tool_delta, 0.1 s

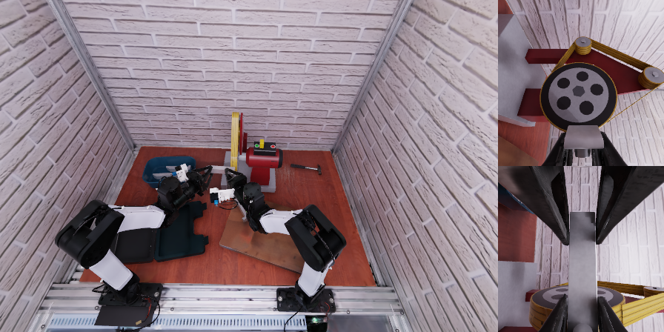R -60 674 529, -54 2 84, -1 -100 2, 27. L -134 675 539, 60 1 80, 0 -100 1, 27. Camera 887, 3 76 65, 100 -3 0

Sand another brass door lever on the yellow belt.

R500500500500500500473 L500500500500500500498
